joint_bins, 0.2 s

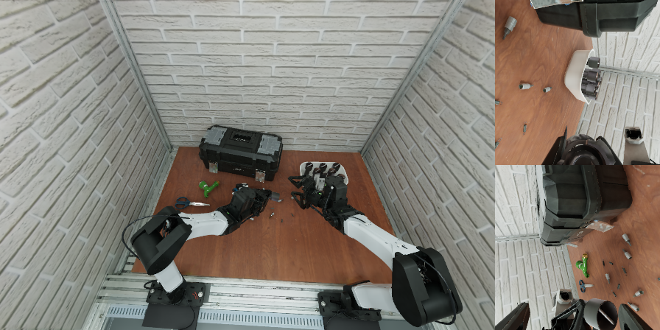R joints 17 79 42 13 -27 78, 370 -115 193, 65 67 -37, -26 -26 -93, 80. L joints -42 97 46 29 -2 -93, 353 -15 145, 70 -61 -38, 31 -21 93, 24. Camera -93 37 870, 64 5 -77, 6 -100 -1

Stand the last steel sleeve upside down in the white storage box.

144 127 110 163 140 159 219 131 128 128 126 125 126 0
